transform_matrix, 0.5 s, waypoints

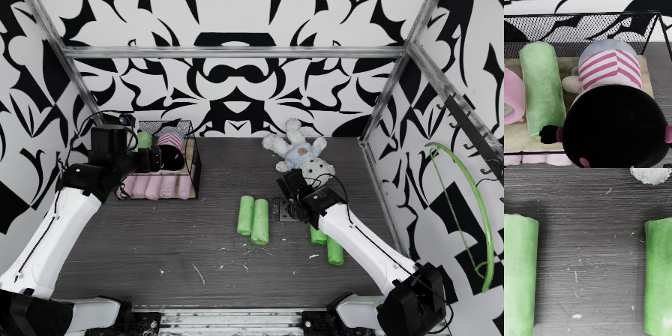R 289 -186 163, 49 0 -87, 0 -100 1, 86. L 391 255 309, 81 -1 -59, -1 -100 0, 86. Camera -127 -44 899, 62 -2 -79, -1 -100 2
right matrix: 0.874 0.003 0.485 0.289 0.006 -1.000 -0.005 -0.186 0.485 0.007 -0.874 0.163; gripper: 0.086
left matrix: 0.585 -0.014 0.811 0.391 -0.007 -1.000 -0.012 0.255 0.811 0.001 -0.585 0.309; gripper: 0.086

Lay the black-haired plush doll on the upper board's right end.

right matrix: 0.874 0.003 0.486 0.289 0.005 -1.000 -0.004 -0.186 0.486 0.006 -0.874 0.163; gripper: 0.087
left matrix: 0.464 -0.016 0.886 0.360 -0.008 -1.000 -0.014 0.264 0.886 -0.001 -0.464 0.318; gripper: 0.087
